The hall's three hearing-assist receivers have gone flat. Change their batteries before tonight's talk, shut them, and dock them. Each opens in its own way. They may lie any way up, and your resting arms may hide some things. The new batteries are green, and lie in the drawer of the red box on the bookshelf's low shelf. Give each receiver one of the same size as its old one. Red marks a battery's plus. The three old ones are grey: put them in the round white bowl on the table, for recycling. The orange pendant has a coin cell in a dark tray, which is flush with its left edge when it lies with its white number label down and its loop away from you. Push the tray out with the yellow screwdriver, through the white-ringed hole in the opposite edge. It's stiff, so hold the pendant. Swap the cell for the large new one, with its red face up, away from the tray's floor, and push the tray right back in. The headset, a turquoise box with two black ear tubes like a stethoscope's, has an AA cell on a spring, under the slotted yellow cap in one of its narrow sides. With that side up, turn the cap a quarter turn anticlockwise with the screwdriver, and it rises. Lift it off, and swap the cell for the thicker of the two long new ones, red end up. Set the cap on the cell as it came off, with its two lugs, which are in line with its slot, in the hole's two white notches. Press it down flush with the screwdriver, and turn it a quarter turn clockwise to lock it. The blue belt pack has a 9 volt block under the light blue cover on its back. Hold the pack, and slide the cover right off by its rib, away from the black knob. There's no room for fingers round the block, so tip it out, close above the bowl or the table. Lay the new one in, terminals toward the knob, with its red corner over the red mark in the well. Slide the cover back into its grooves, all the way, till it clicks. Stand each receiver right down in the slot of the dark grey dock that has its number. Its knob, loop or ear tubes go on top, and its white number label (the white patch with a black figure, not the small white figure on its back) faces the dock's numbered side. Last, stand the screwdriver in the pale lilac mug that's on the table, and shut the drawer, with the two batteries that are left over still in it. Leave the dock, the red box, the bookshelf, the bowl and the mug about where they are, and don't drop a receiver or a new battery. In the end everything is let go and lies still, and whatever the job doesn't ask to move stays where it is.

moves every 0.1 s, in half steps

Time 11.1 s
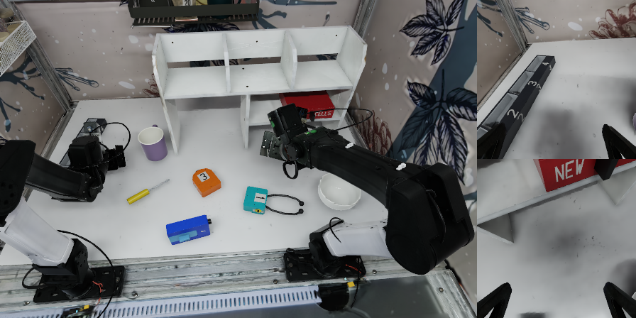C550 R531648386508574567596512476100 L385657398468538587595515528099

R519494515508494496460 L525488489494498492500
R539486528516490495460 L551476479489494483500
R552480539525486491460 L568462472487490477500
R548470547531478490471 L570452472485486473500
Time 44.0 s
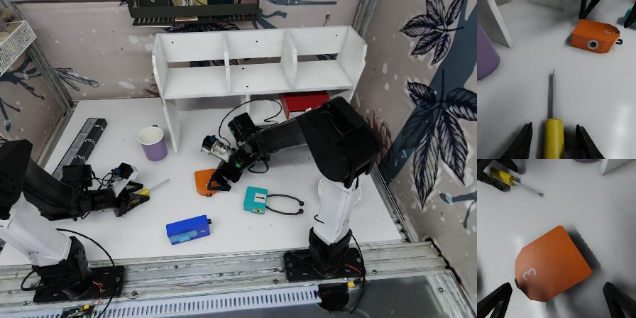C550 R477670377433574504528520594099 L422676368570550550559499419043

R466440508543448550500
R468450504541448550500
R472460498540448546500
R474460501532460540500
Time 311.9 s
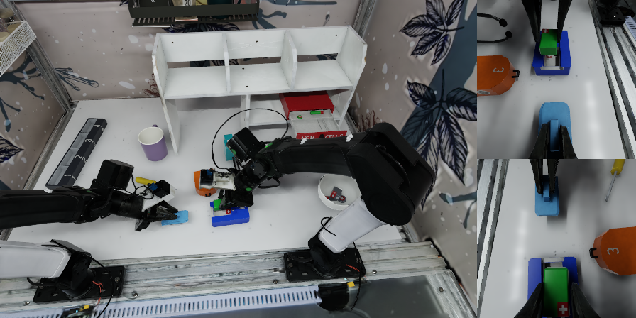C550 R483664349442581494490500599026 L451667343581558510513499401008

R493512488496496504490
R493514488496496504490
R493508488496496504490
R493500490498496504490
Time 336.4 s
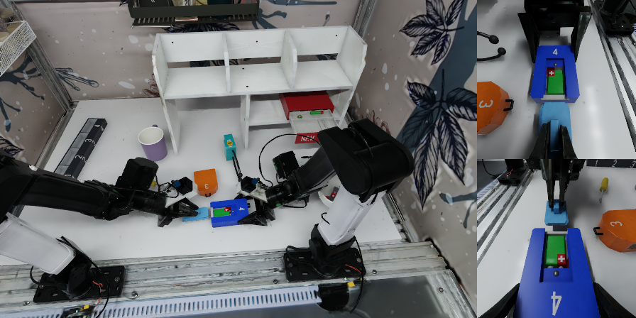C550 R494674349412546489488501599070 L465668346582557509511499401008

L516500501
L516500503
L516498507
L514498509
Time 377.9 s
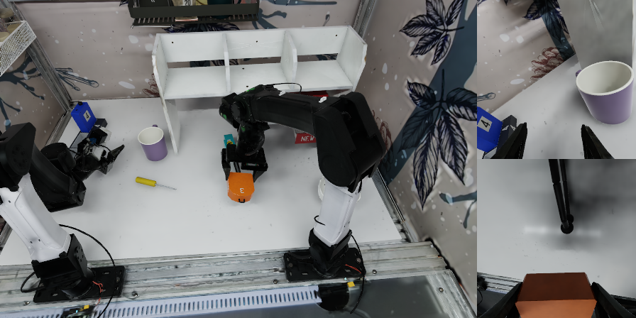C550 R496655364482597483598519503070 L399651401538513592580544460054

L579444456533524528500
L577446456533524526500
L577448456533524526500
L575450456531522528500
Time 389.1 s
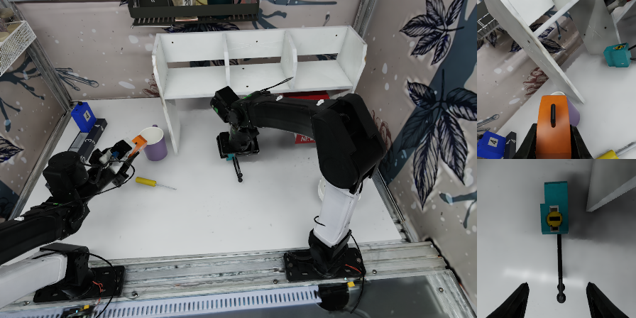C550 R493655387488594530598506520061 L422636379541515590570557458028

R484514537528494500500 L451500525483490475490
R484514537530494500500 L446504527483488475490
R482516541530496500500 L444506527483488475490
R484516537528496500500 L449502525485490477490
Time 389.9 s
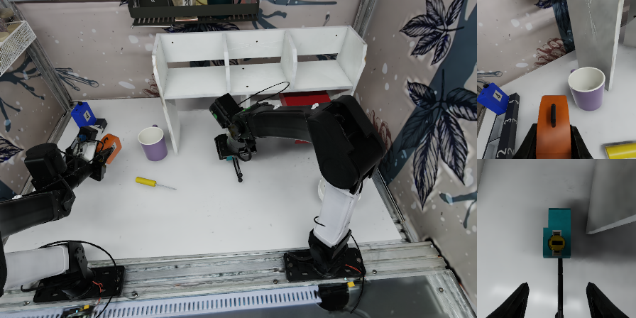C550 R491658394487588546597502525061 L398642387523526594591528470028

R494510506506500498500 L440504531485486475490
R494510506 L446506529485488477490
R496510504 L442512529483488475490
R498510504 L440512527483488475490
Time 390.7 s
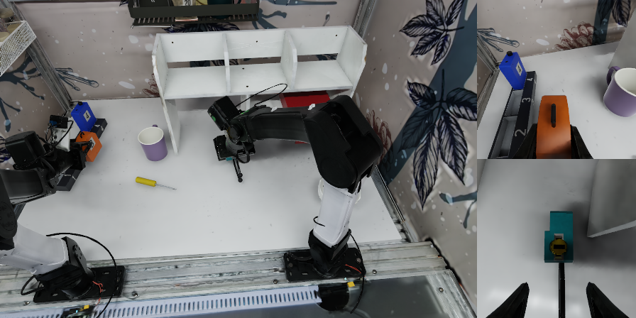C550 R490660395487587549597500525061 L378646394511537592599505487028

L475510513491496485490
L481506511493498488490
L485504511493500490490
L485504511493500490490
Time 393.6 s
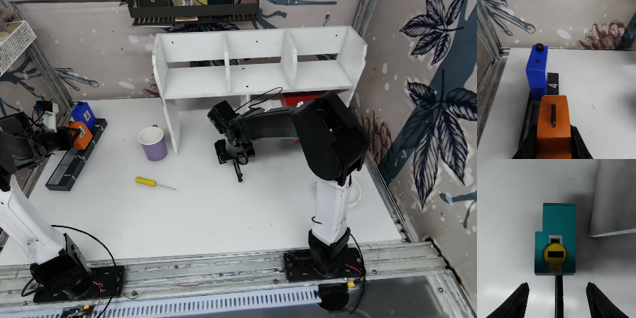C550 R491667397491589545597497525061 L359653416512544589599488493028

R483486547509502511500 L470508538504500496490
R486486545508502508500 L479510521
R484486543508500508500 L485508509
R484486543508500508500 L487506509
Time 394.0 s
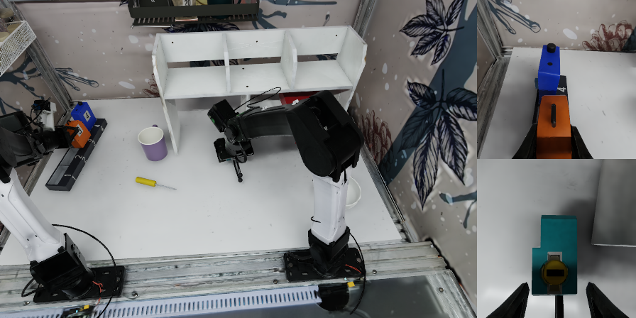C550 R490668400491589545597498525061 L355656419512544589599486494028

R486486541510500509500 L487506511
R486488541510502509500 L488508507
R486484537508502508500 L490512505
R486480533508502508500 L492514502
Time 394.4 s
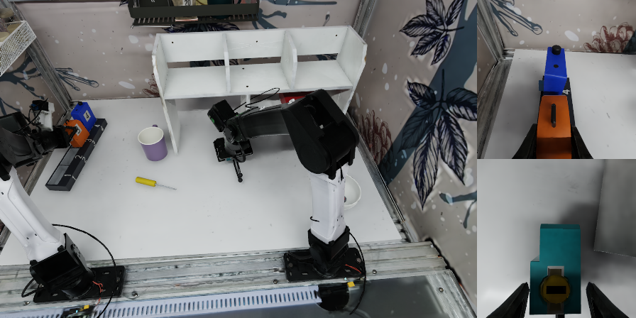C550 R490670402491589545597498525061 L353656420512542590599486493028

R488476529508502508500 L490516501
R490476528508502508500 L490518499
R491478526508502508460 L490520499
R491476526508502508460 L490520499498498504490
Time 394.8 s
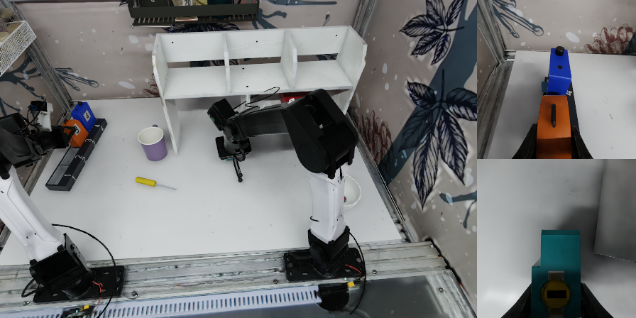C550 R490669403490589545597498525042 L352656421513541590599486493028

R493480524508500506460 L496522500498500506490
R493482518506500504467 L500524500498500508490
R491484516508500504467 L504526500497500512490
R491486512506500504467 L506530500497498514490
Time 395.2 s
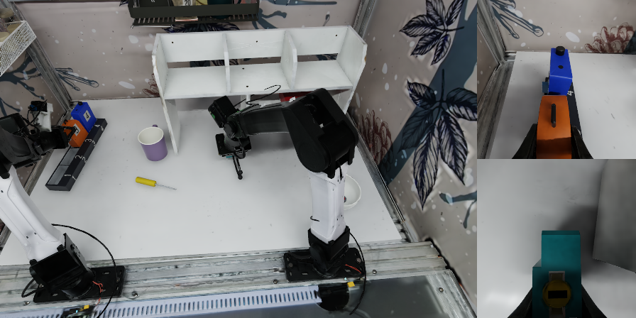C550 R489668405488588547597500524034 L351657421513541590599488492028

R496492506 L508534500497498516490
R498494502 L506538498499496518490
R498494502 L506536498497496516490
R498496502 L506536500497496514490
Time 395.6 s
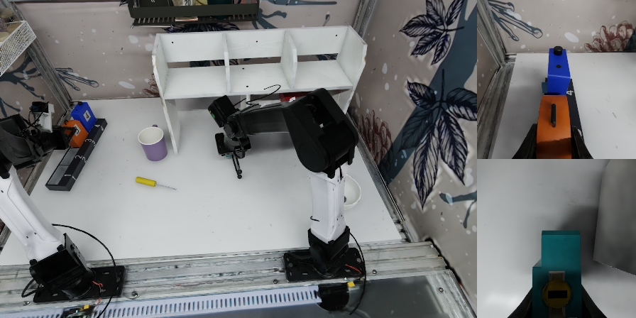C550 R489668405488587547597500524034 L352657421512540591599491490028

R500496502 L506536500495496512490
R500496502 L506536500495496512490
L504536500495496512490
L504536500495496512490
L506536500495496512490
L506536500495496512490
L504528500495496510490
L504522500493494510490
L504516498494494508490
L504510498494494508490
L502502498494492506490
L498496496494492506490
L498496496494492506490
L498496496494492506490
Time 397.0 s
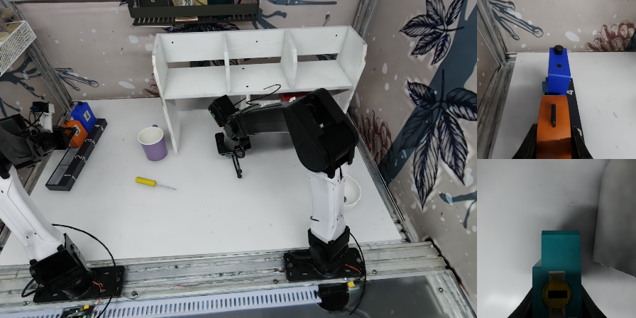C550 R489668406488587548597500524034 L352657421512541591599491492028

L500498498496492506490
L500498498498494508490
L502498498500496508490
L506498500500496508490
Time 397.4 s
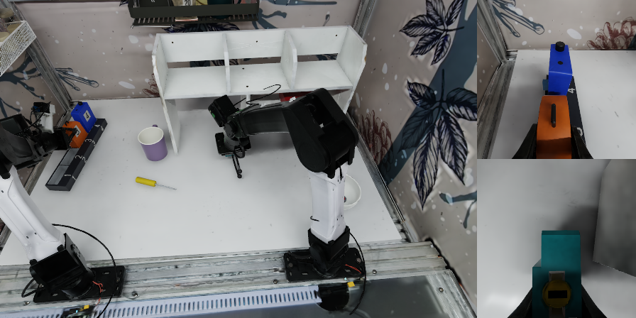C550 R489668406488587548597500524034 L352658421510542590599491493028

L506500500500496508490
L506504498500496508490
L506506498499498510490
L506508496501498510490
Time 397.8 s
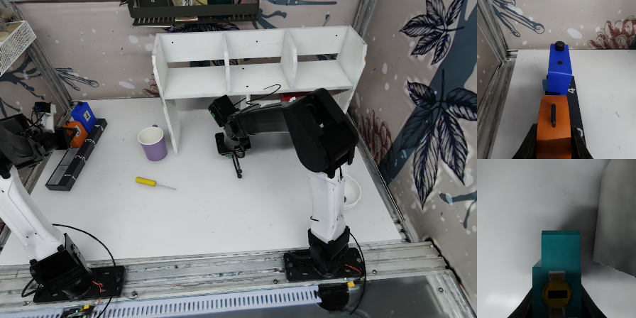C550 R489668406488587548597500524034 L352658421510543590599492493028

L506510496501498510490
L506514496501496510490
L506516496499496510490
L506518498499496510490
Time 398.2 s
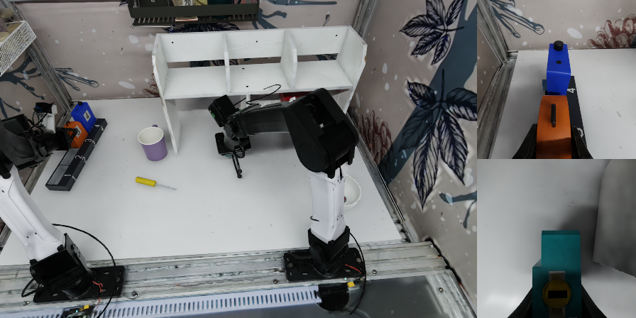C550 R489668406488587548597500524034 L352658421509542590600493493028

L504518498500498508490
L504518498500498508490
L504516498500498508490
L504516498500498508490
L504514496500496506490
L504514498500496506490
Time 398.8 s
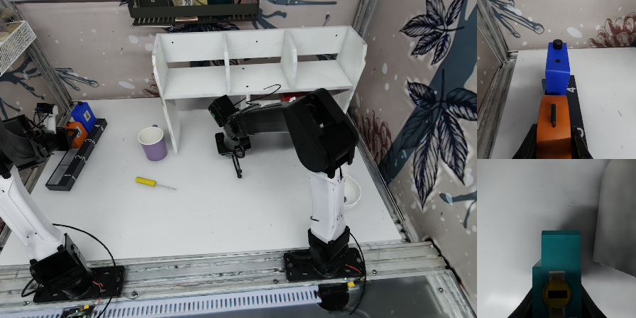C550 R489668406488587548597500524034 L352659421508542590600495493028

L504514498500498506490
L502510498
L500504498
hold
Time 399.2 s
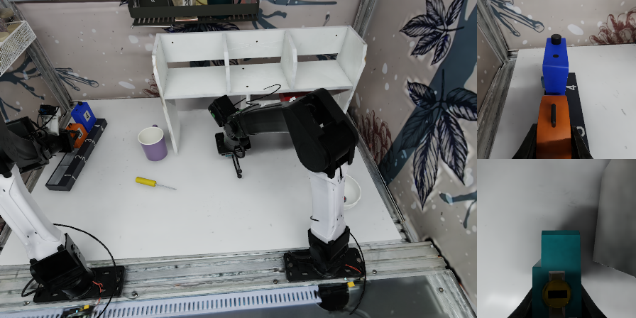C550 R489667406488587548597500524034 L353661421507543590600498494028

hold
hold
R499496480 L500504498
R500492460 L500508498
R505492442 L502512498
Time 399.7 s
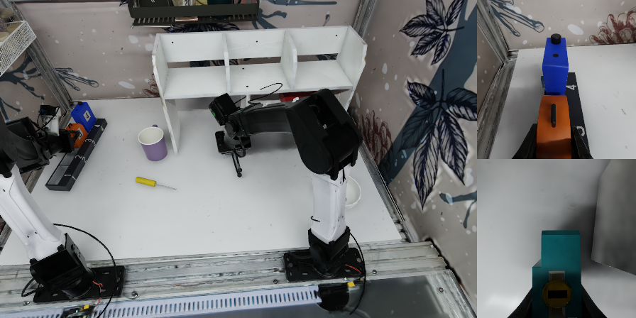C550 R489664404486586549597502525034 L353661421506542590600498494028

R510502428 L502516498500500502490
R504502424488504501490 L502514498
R500500426482510505490 L500510500
R488486425471516512490 L500510500496500498529
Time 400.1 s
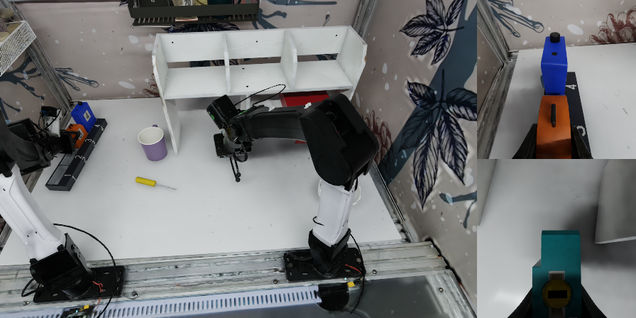C550 R487659396482586548597506524034 L353661421506541591600499494029

R478478419465520518490 L500510498496500498529
R482488435469516514490 L500510498496500498525
R475478437467518518490 L502514498
R472474432463520520490 L502514496494500496500
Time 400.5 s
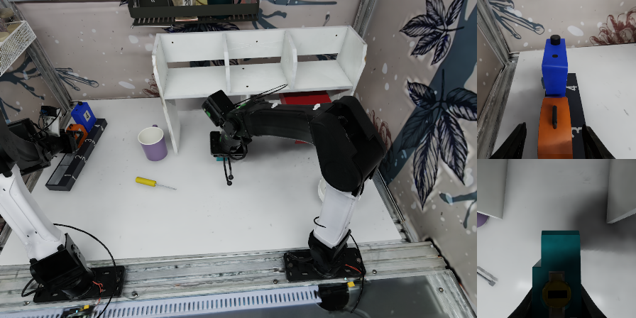C550 R483653388476589540597519515034 L353661421506541591600500494056

R477482443467516516490 L502514496494500496500
R473474438467516518490 L498506472
R472472434463518520490 L493498448
R467466436457522526490 L496490428
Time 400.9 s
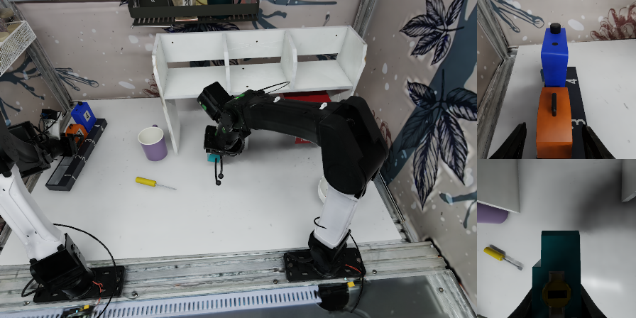C550 R479648383470590532595530506034 L353663419506543590600499494056

R465462442454522528490 L494472418
R470466454454524530490 L509450440506504502507
R472470460452524527490 L526446461506508502507
R476478469455522526490 L548444465506510500500
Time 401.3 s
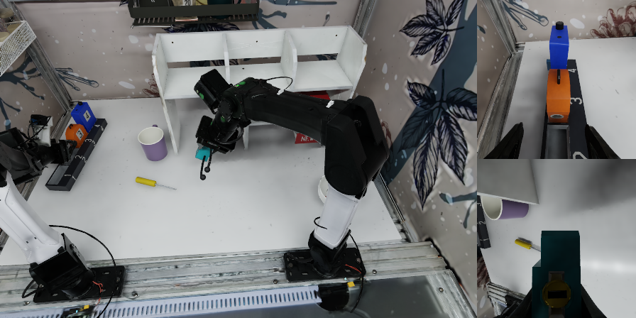C550 R473639378457588521589545491034 L351660409504544590600499496062

R479482477457520522490 L560442457506512498500
R481492481461518518490 L567440454506514498500
R479496481461518518490 L580444460512522501500
R477500483459518518490 L590452463518530503500
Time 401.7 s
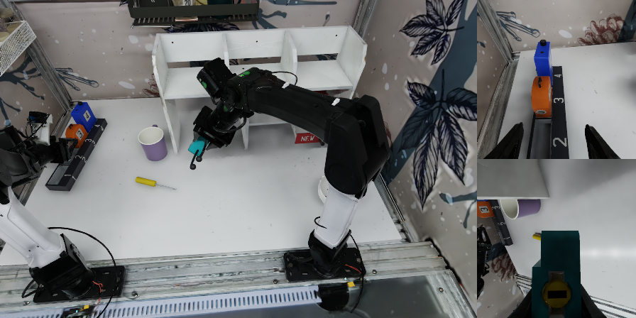C550 R469632377446583514579556474034 L360651402508540591600501491062

R477502485461516516490 L588468467516532503500
R477500489461516518490 L590462469522534505500
R473502488459516518490 L590450471528536508500
R473506488461514518490 L584446473530534508500
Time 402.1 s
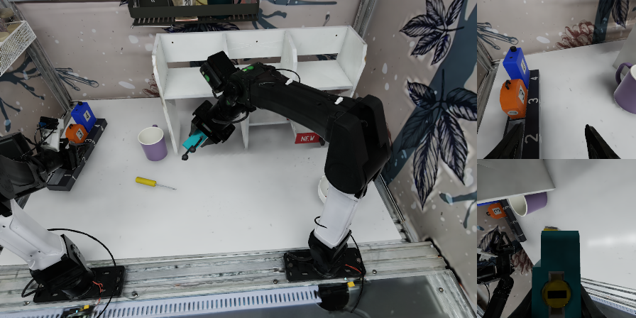C550 R467627377438578509570560460034 L372649397520534592597503477062

R468502492461514520490 L586444473530536510500
R466498494461514522490 L590442471532538510500
R466496496465512520490 L586448471528536510500
R464492498465514522490 L588448467530536508500
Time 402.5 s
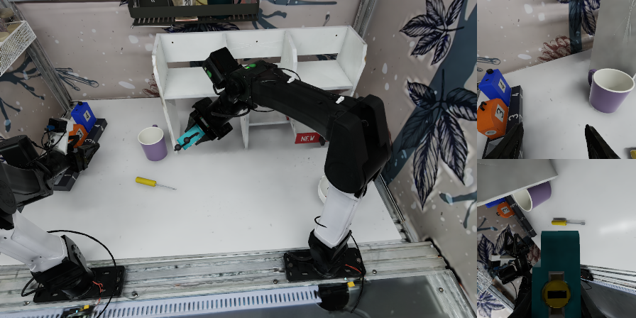C550 R464623376431572504560560448034 L383644394533525591593510464062

R462492500463514524490 L590448465530536508500
R464494500465512522490 L584454467528534508500
R464492500465514522490 L586452465528536508500
R464490500465514524490 L586450463528536508500
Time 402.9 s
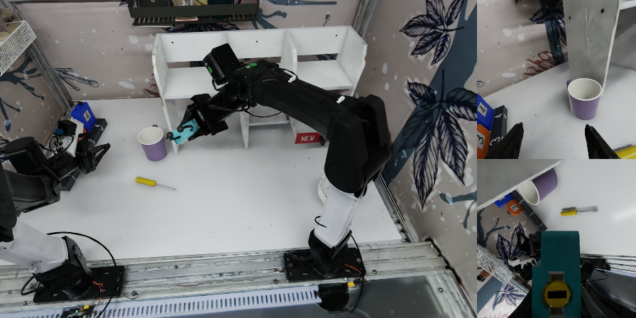C550 R461620376425566502550560437034 L394640391545517588587516453062

R466492498467512522490 L582456462526532507500
R474502497473506517490 L584456461528534508500
R482514495479502509490 L584458461528534510500
R488522493484500505490 L578462462526532507500
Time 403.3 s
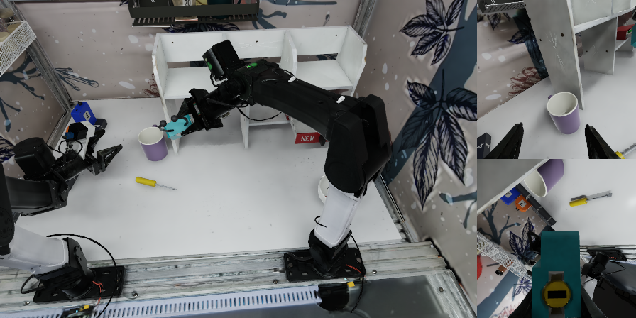C550 R458615377419558502540558429034 L408634386559509580576526441062

R490526493486498501490 L578458458526532507500
R492528494486498501490 L580458456526532507500
R492528492488496499490 L574462458524530507500
R494526494490496499490 L576464458526532507500
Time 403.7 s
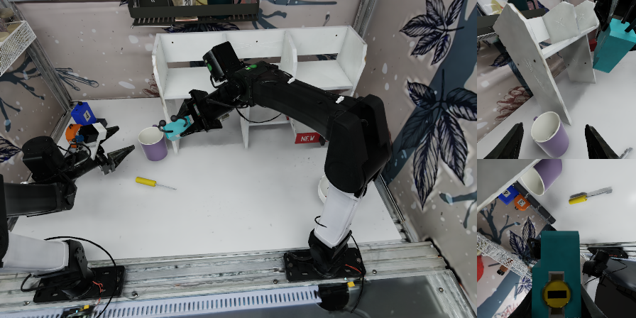C550 R458616376418557500540557428034 L420629382571503570565536433062

R494522496492498500490 L576468458524532507500
R496518500494498498490 L572470458522530507500
R498514502 L564472461522526507500
R498506502 L552472467520522505500
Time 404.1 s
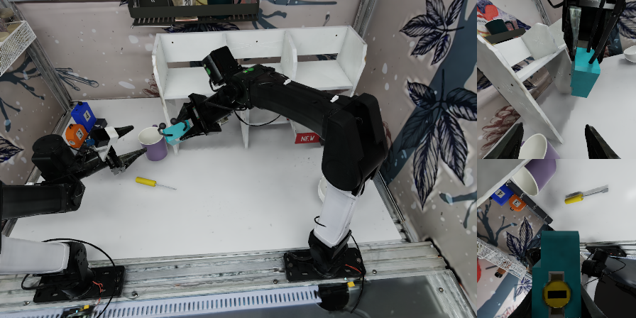C550 R457619376418558497541554426034 L430626378580499560555543428062

L546474470518518505500
R502494500 L535476476516514503500
R502494500 L529474480516512503500
R502494500 L523476485514510503500
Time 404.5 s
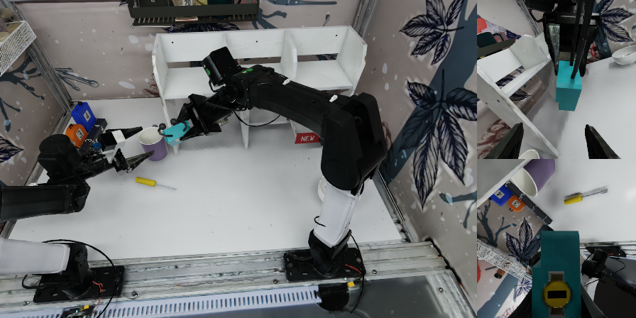C550 R457619376418558497541553426034 L436624375585498553547548426062

R502494500 L521476487512510503500
R500494500 L519474487512508501500
R500494500 L519474487512508501500
R500494500 L519474487512508501500
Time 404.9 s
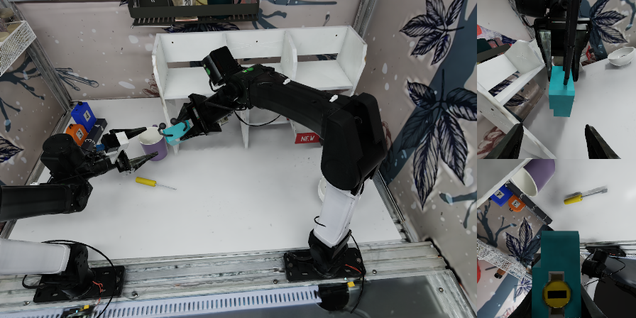C550 R457619376419558497541553426034 L440624373587498549544551426062

L517474489512508501500
L510474493510506501500
L506476494510504501500
L504478494508502500500
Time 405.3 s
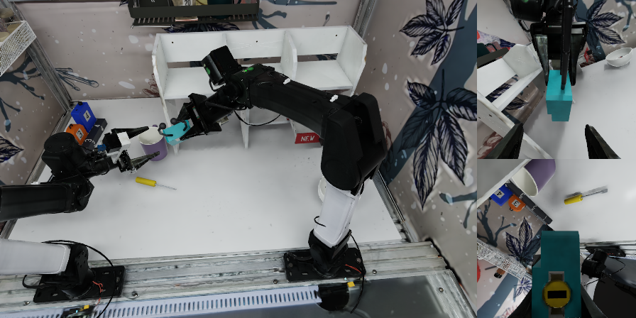C550 R457619376419558497541554426034 L441623373588497548542552426062

L504482494506502498500
L502482494506502498500
L502482494
L502484494
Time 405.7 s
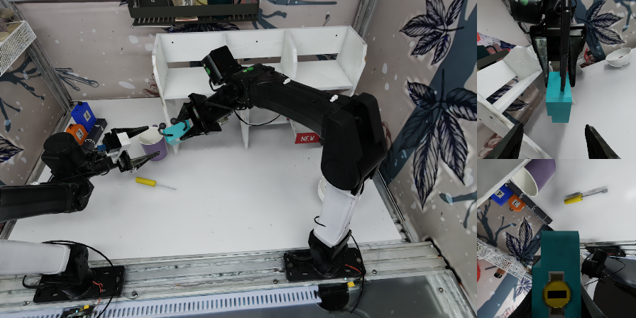C550 R457619376419558497541554426034 L441622372588496547542554427062

L502486496
L502492498
hold
hold
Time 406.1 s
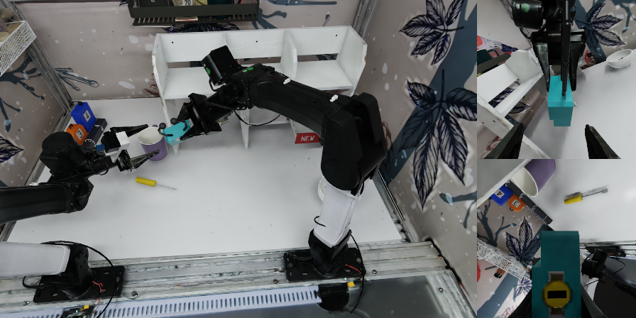C550 R457619376419558497541554426034 L441620372588495547542555427062

hold
hold
L511506511498498500500
L521512521496496498500
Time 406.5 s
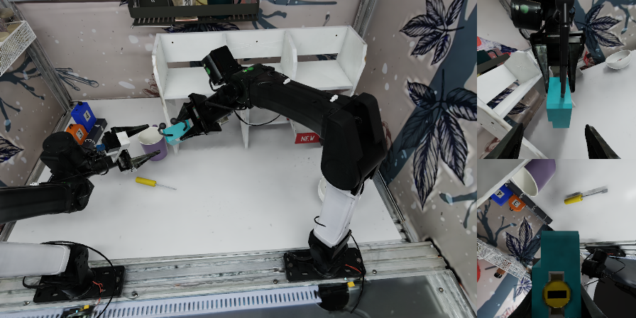C550 R457619376419558497541554426034 L443620372589495546541554427062

L531516528496496498500
L526518535496490498500
L514510529498490498500
L511502527500490498500
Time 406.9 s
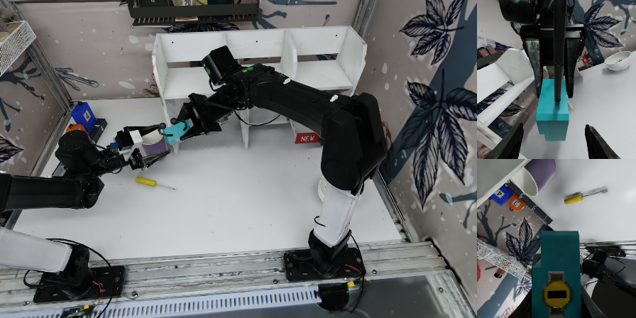C550 R457619376419558497541554426034 L448623374589495545541552425062

L511500525502490498500
L515502523500492500500
L513504517500496500500
L511504515
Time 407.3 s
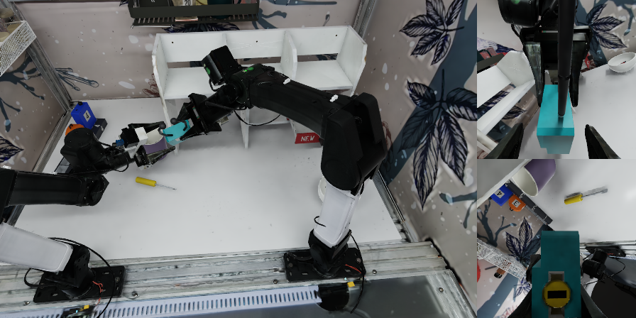C550 R457619376419558497541554426034 L451621376589494546542553426062

L511506511500500502500
L514506509
L512506507500502502500
L508510506
